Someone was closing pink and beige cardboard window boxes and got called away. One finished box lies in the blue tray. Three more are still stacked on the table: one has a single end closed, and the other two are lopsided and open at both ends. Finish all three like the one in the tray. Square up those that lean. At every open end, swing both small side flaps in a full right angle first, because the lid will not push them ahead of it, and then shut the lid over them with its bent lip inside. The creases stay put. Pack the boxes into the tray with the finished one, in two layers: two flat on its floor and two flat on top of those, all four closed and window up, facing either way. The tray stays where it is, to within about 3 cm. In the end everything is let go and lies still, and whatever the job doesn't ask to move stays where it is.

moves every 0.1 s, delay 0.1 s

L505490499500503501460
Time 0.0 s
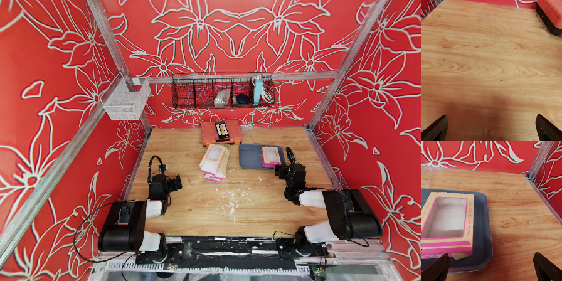C548 R596697380524539589597484481094 L436706370497552586599491509093

L510479499500506501460
L520458499500511502460
L528442501501516503472
L542443501499520504482
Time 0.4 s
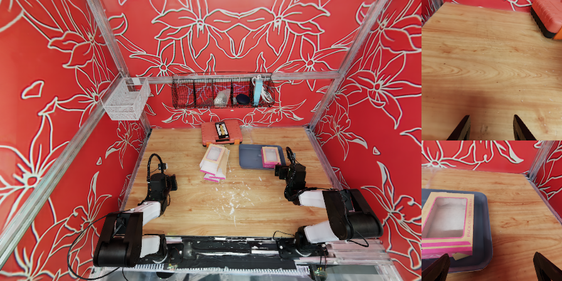C548 R596697380524539589597484481094 L438698370500550586600492504038

L550456497495521505495
L553483495492519505500
L549497496492516505500
L542502498494513505500
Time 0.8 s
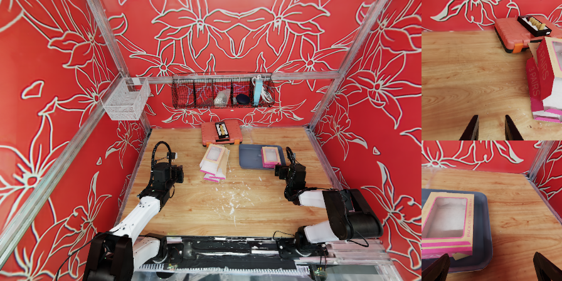C548 R596697380524539589597484481094 L454683371517549585598495483027

L528500502496508504500
L522495505500506503500
L519492507502505502500
L520492508502505502500
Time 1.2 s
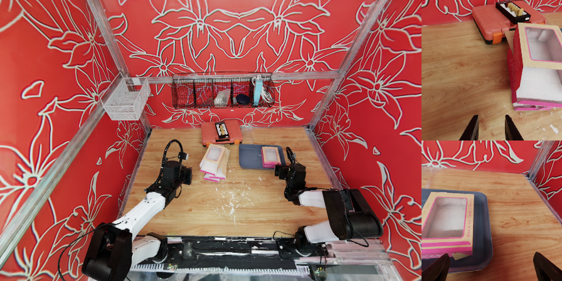C548 R596697380524539589597484481094 L465685369525556579596496472027

L519490508503505502500
L516489509504504502500
L513489508504503501500
L512489508504502501500
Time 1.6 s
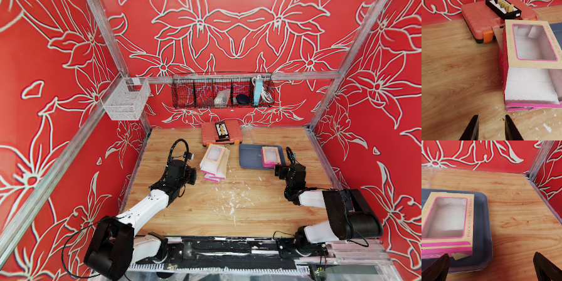C548 R596697380524539589597484481094 L470686370528557577595497468027

L511487509504502501500
L512486510505502500500
L511487510505502500500
L508488508504502500500
